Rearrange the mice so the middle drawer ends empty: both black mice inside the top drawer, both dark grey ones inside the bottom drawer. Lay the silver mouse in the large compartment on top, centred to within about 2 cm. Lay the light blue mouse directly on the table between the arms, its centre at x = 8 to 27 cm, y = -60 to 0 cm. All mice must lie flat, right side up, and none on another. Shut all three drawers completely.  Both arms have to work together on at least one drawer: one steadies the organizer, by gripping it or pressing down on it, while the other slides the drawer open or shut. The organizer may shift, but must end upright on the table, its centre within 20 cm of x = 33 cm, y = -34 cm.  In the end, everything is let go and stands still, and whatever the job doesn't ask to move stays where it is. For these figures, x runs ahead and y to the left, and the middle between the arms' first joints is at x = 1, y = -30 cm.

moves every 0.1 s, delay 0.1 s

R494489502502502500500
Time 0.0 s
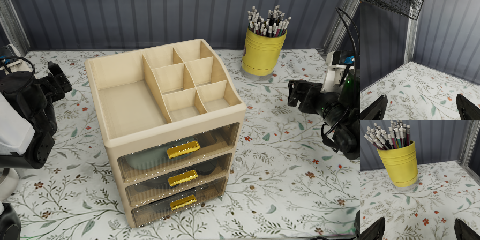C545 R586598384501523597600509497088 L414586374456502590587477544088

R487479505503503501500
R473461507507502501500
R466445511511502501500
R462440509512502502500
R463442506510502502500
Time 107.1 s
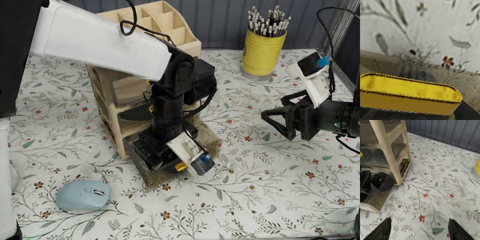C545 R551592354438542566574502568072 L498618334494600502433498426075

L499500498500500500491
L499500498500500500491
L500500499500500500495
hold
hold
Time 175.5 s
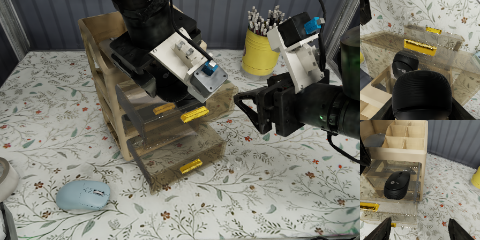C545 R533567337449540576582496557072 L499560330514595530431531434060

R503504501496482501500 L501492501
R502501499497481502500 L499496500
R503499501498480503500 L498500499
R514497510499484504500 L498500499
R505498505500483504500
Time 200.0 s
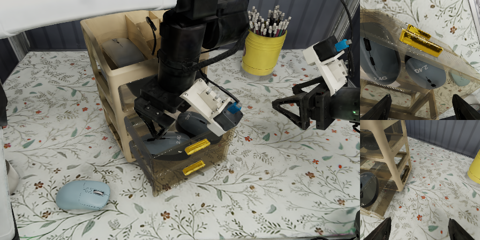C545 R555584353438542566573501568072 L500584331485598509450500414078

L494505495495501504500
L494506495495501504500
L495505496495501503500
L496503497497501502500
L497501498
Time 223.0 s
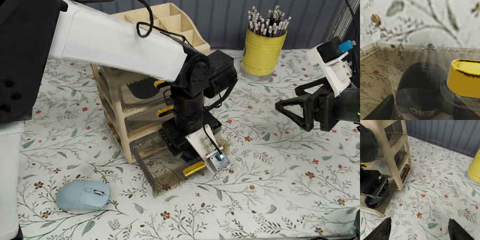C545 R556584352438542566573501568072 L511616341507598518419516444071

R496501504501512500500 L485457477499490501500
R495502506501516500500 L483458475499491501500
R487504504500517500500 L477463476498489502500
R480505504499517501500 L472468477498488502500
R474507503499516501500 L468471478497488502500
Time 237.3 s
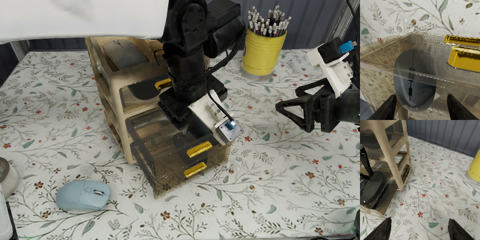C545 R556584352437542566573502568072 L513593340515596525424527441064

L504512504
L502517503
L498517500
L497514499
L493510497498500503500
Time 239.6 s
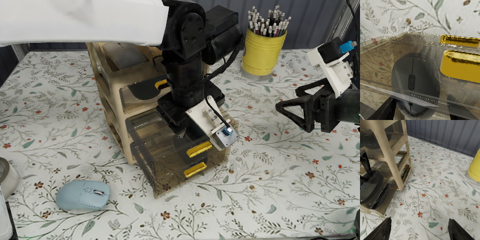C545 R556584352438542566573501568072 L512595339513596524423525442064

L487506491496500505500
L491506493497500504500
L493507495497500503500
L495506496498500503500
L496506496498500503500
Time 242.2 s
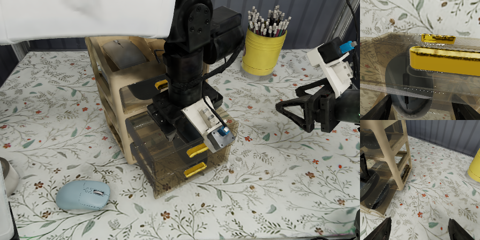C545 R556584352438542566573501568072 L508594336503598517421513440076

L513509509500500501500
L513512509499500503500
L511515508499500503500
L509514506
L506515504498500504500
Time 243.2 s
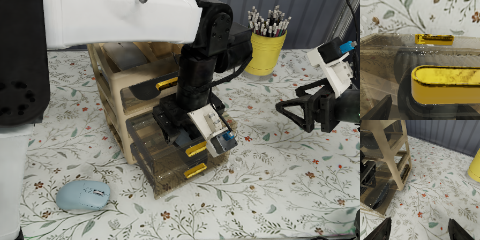C545 R556584352438542566573501568072 L508599337490599509420497440076

L509501504500500500500
L511501505
L511502506
L511502506502500497487
L511502506502500497487
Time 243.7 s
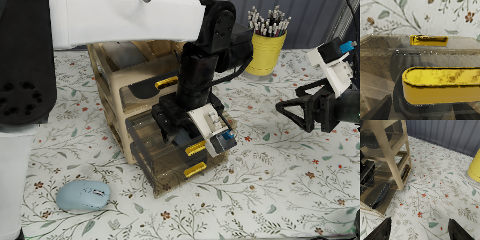C545 R556584352438542566573501568072 L507599336487599507420494440077

L512502506503500497493
L512502506503500497500
L512502506503500497500
L512501506503500496500
L512501506503500496500
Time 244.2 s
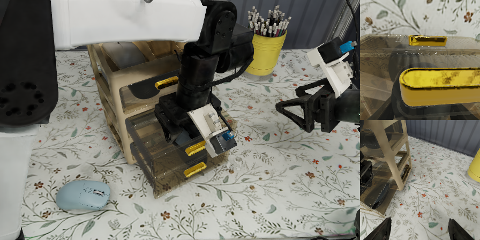C545 R556584352438542566573501568072 L507599336486599507420493440064

L511502507502500496500
L511502507502500496488
L511502506502500496488
L511502506503500495490
L511502506503500495490
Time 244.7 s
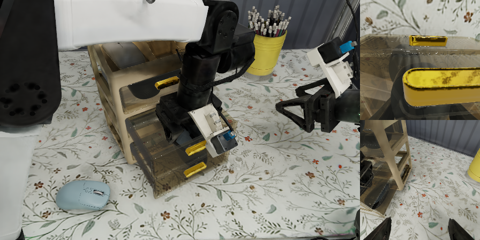C545 R556584352438542566573501568072 L507599336485599507420492440062

L511502506503500495490
L510502506502500496490
L509501505502500496490
L509501505502500496490
L508501505502500496490
L509501505502500496490
L509501505502500496490
L509501505502500496490
L509501505502500496490
L509501505502500496490
L509501505502500496490
L509501505502500496490
L508501505502500496490
L509501505502500496490
L506496506507494495490
L503490507512488493490
L502487507515482492490
L501483508516477492490
L501477508515474492490
L502472507514472492490
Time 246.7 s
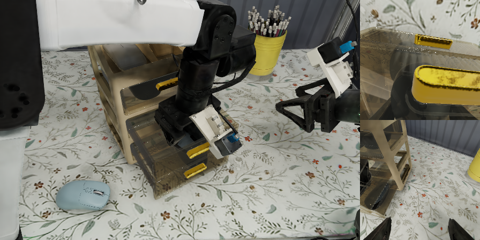C545 R556584352438542566573501568072 L507599335486598513429499429062

L503471504511470491490
L504470500508470490490
L504465501508471489490
L502460501508473489490
L498460498507479490490
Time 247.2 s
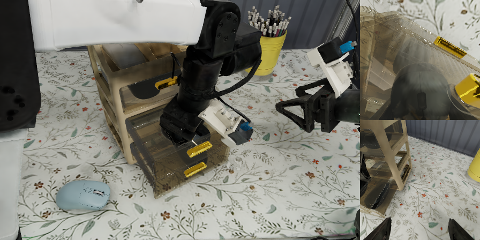C545 R556584352438542566573501568072 L508596337485597516456508411062

L493460495507484492490
L493456495507490490490
L495451494507495486490
L484449488506499486490
L473451481505501488490
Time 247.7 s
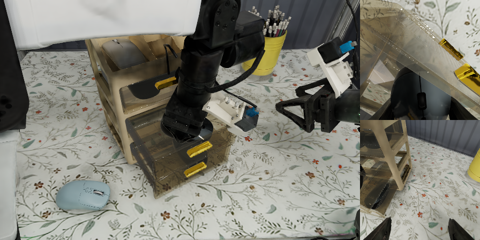C545 R556584352438542566573501568072 L508591336488598518470514406062

L475459483504501490490
L472466483502503492490
L468473480501505493490
L460476476500507494490
L467474481501507493490
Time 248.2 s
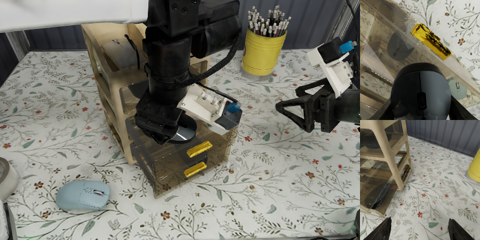C545 R556584352438542566573501568072 L498584328493598518469515406062

L464474480499506494490
L456479478497506498490
L451482475496507499490
L460481479498506497490
R495504493498505499500 L461479479498507496490
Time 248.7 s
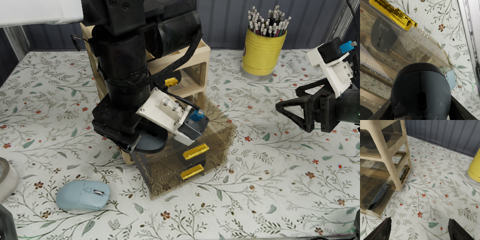C545 R556584352438542566573501568072 L486581320496599514463512408062

R491507486497510498500 L459480478498507497490
R491507485497510499500 L463483480498507497490
R489504483497511499500 L471484483500505497490
R485505481496511500500 L479487487500504497490
R477504475497509499500 L483489490501502497490
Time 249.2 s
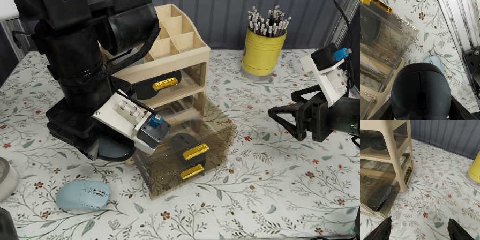C545 R549583345440540569575498566072 L475578314497599511457508410062

R487504483497511499500 L485489493501501497490
R492506488498515499500 L488488494502500496490
R491507489499518500500 L491487495502500496490
R483504483501517500500 L492488495502500496490
R493500493501518501500 L492488495502500496490
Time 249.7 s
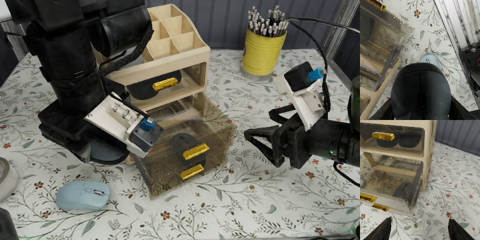C545 R535584332438542566572498569072 L473579314497600509456507410062

R494497501504523504500 L492488495502500496490
R489491503506525509500 L493489496502501496490
R475489494508522512500 L495492497502501497490
R472489493508519513500 L498496499
R471485494508518515500
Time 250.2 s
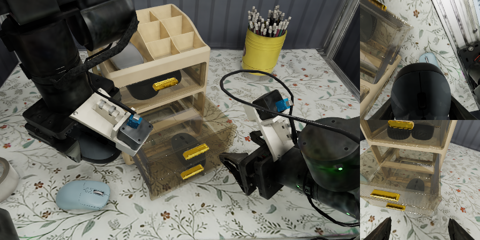C545 R526590324447542573579494561072 L470576312500599511456510411062

R468479493508514517500 L502499501
R477475497506511516500 L502499501
R475480507504507514500 L502499501
R472488515503504510500 L502499501
R467495525503502506500 L502499501
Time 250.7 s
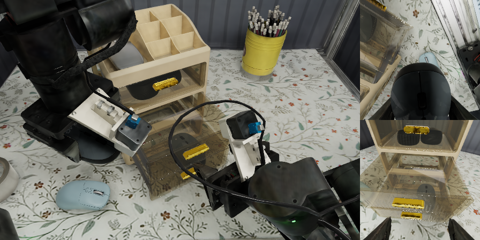C545 R516591321451534580584496554072 L470576312500599511456510411062

R464495530502499504500 L502499501
R471487521502498506500 L502499501
R470482523502497507500 L502499501
R470482528502497506500 L501500502
R471485534502498505500 L501500502
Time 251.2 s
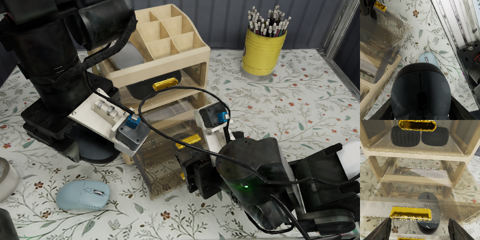C545 R508594331453534581585494552072 L470576312500599511456510411062

R472488537502499504500
R473489538502499503500
R477489531502500503500
R481490526
R484491522502500502500
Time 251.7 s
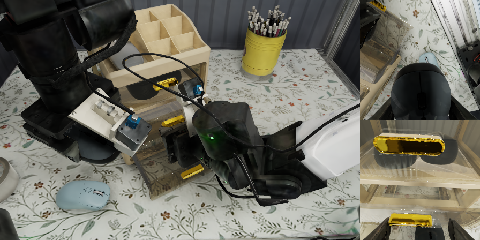C545 R500594344454534582586496551072 L470576312500599511456510411062

R486491521
R487492519502501502500
R491492513
R493492509
R495492506
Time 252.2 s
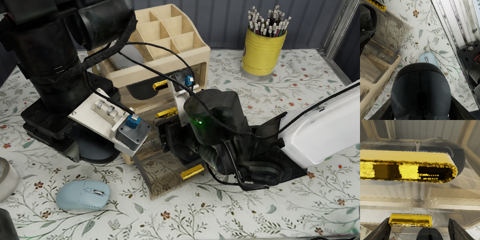C545 R497594350454534582586496551072 L470576312500599511456510411062

R495492505
R495492505
R495492506
R495493505
R497495503
R507498491499499498500
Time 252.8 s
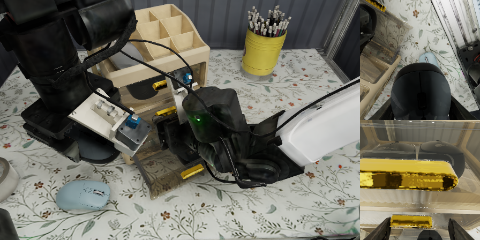C545 R496593351454533582586496550072 L470576312500599511456510411062

R517501480497498495500
R531501477495496493500 L512503506502497500490
R544506476493494491500 L524506513505495499490
R547513481492494490500 L531508517506493498490
R546518483491493489500 L535514516506493498490
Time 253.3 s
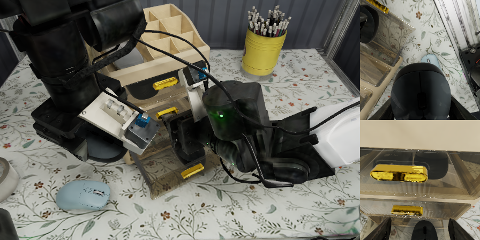C545 R504587347451534580585497553072 L474577314499599511457510410062

R545521483490491488500 L537517514506493499490
R546522482489490488500 L539520512505493499490
R543521482490489490500 L540520515505493499490
R538523481490488491500 L540518519505492498490
R534525480489486491500 L541517521506492497490
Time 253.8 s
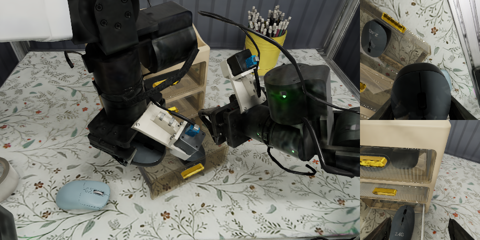C545 R521584346448538577582497557072 L488585318498599513462511408062

R525526480490487492500 L533512518506493497490
R527523483492486495500 L529514518504493498490
R532522487494484497500 L527516520503493498490
R528520488495486498500 L522514518503494499490
R524521489496485499500 L515510514502496499490
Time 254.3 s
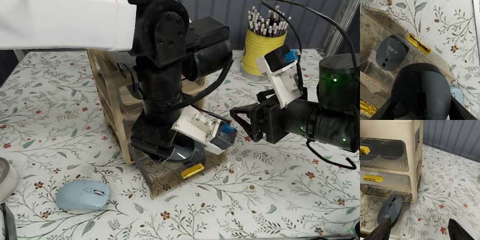C545 R536583348445539574579497561072 L500592324498599515469514406062

R519524489495483499500 L509504511502497499490
R526529495494486499500 L507500511503497499490
R521526493495487500500 L504500509502497499490
R511525489495487501500 L502502507
R505524487494488501500 L500501505
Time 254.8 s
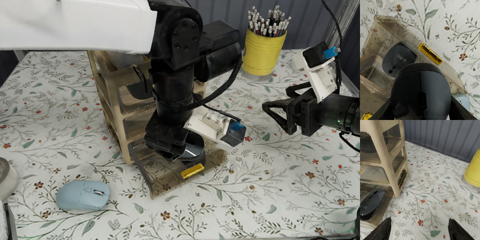C545 R550584352443538573578496563072 L504594327499599516471515406062

R503521487494490501500 L500501504
R502519488494492502500 L500501504
R501518489494494502500 L500501504
R500517489493495502500 L500501503
R500517490493496502500 L500501503
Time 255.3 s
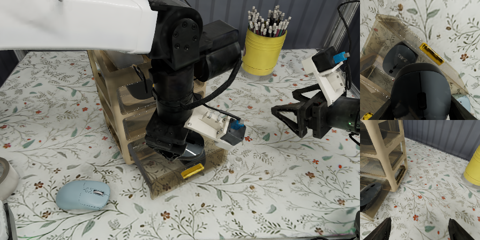C545 R555587353440538570575495566072 L504594328499599516472515405062

R500517490493498502500 L499500502
R501516491493498502500
R500515491493498503500
R498515490493498503500
R495514489493497503500
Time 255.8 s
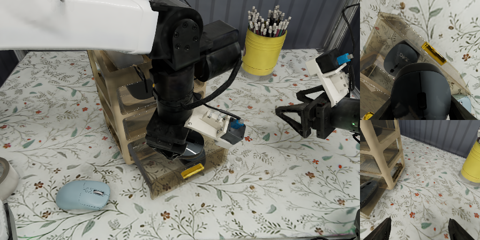C545 R558589354441539571576496565072 L504594328498599517473516405062

R493512489494496503500
R494512489494497503500
R494513489494497503500
R494512489494497502500
R495512490494497502500
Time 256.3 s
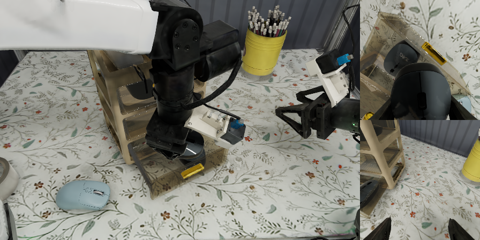C545 R558589354440540570575497566072 L504594328498599517473516405062

R496510492495498502500
R498507495497499501500
R498503497
hold
hold
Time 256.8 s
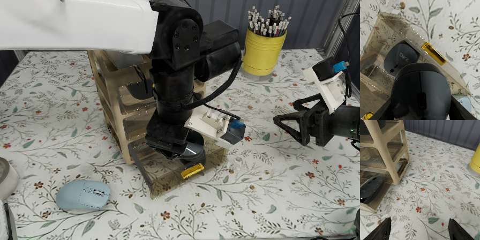C545 R557593351438543566574502568072 L504594328498599517473516405062

hold
L494507502504495505490
L487515504508489509490
L481519505510486513490
L478522505510486516490
L480522505508491516490
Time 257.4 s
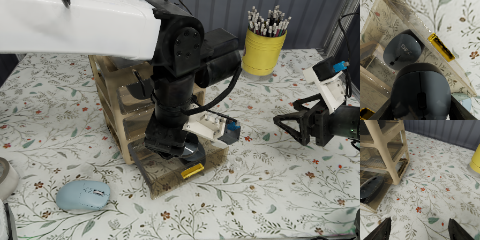C545 R557593351438542566574502568072 L501597331490597523480521404062

L480522506505496517490
L484524501499505516490
L488524496493511515490
L491523494490517513490
L493522495489521512490
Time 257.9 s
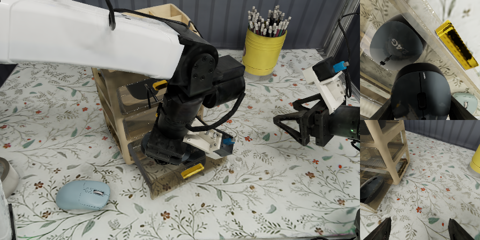C545 R557593351438542566574502568072 L498605333476594525478520405062

L494519495489523511490
L494518496488525510490
L494517496488526509490
L494516496487526509490
L494516494486526507490
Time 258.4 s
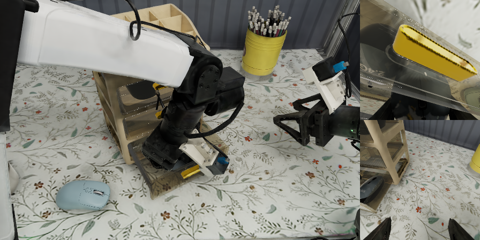C545 R557593351438543566574502567072 L497610332473594523452508413062

L493517493485527506490
L495518493483526503490
L495519492481525501490
L495518493481524499490
L494515493481523498490
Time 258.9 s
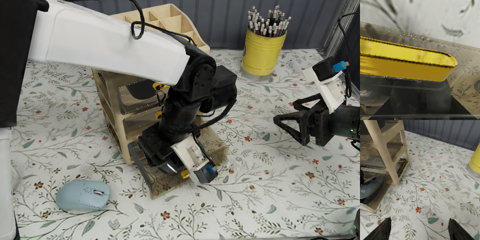C545 R557593352439543567574501567072 L496613333477596517430496429062

L494514493484518499490
L494513494487513500490
L495511492490508501490
L496509491492505501490
L496507491494503501490
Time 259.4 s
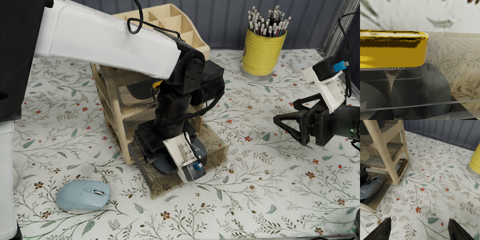C545 R557593352439542567574501567072 L495615334482598509420491441062

L496506491494503501490
L496506491494502502490
L496506491495502502490
L496506491495501502514
L495504492496501502507
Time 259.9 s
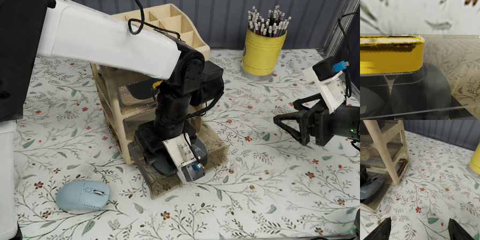C545 R557593352439542567574501567072 L495616333483598507418490443063

L496503494497501502500
L497502496
L497501497
L498500498
L498500498
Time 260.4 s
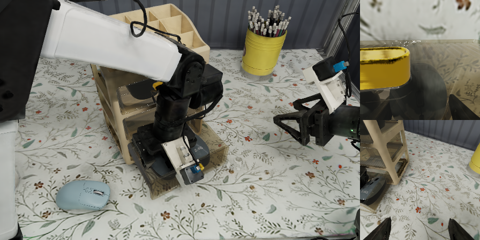C545 R557593352439542567574501567072 L494617332482598505418487444069

hold
hold
R498502496498507499500 L505487498504497496500
R496504492497515499500 L510474496508495492500
R486503484498515499500 L509467494509492489500
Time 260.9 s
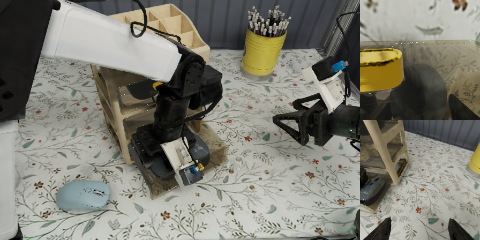C545 R556592351440542568575500567072 L494617331481598504419487444069

R482505481497514500500 L509461492510491487500
R480506481497513500500 L506462492509490487500
R490509488496513500500 L505471494506491490500
R492510490497515499500 L500473493504490490500
R491510491498516499500 L497471492503488490500
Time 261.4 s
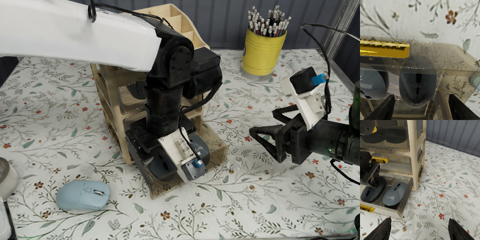C545 R542589340439538570575499566072 L495606328490599511423500437069

R482509485499513499500 L494466490504486489500
R491507493500514500500 L495469491504487490500
R492505500503519503500 L487470487502487493500
R488504501505521507500 L481472483500486495500
R478503495506519510500 L475469480498485496500
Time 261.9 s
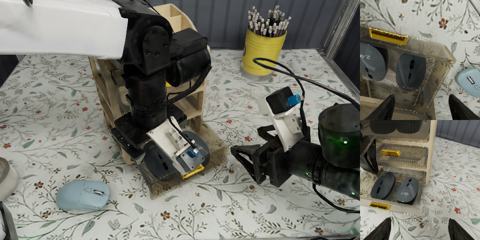C545 R532594331443542570577499564072 L491597324496599513432506427069

R476501496507519513500 L471467478498485496500
R475497499508519516500 L470467478498486497500
R473495497507517518500 L468469478498487498500
R481490501506515517500 L475477484499489498500
R484491500505512515500 L474479485499491498500
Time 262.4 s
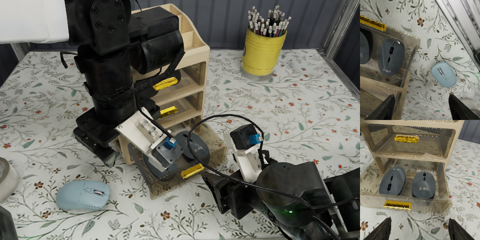C545 R520604324450539577583495556072 L480586316495600509442504419069

R485492500505510512500 L474480487500492498500
R484500497504508507500 L473481487500492498500
R487503497504506504500 L476483488500493498500
R492497500503506505500 L483488492500495498500
R494497501503505503500 L487490495501495498500
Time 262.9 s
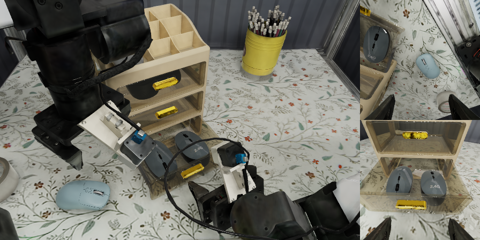C545 R515607321452534581585498552072 L471580311494600506448502415069

R495497502503505502500 L490490497502495497500
R495501501503504499500 L491489498503495496500
R497501501502503499500 L491489498503495495500
R498501501502503499500 L493489499503496495500
R499500502502503499500 L495491500503496496500
